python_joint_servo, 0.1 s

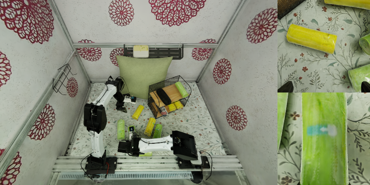R joints 83 119 81 -46 27 71, 129 93 32, 48 7 -87, 18 -98 2, 42. L joints -13 117 104 -78 26 90, 359 145 142, -11 -42 -90, -97 24 1, 92. Camera -115 61 898, 63 -1 -78, -1 -100 0
right.servo_j([1.449, 2.072, 1.415, -0.797, 0.466, 1.236])
right.gripper.move(0.042)
left.servo_j([-0.230, 2.037, 1.809, -1.361, 0.450, 1.576])
left.gripper.move(0.092)

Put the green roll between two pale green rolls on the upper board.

right.servo_j([1.433, 1.951, 1.440, -0.937, 0.478, 1.216])
right.gripper.move(0.000)
left.gripper.move(0.093)
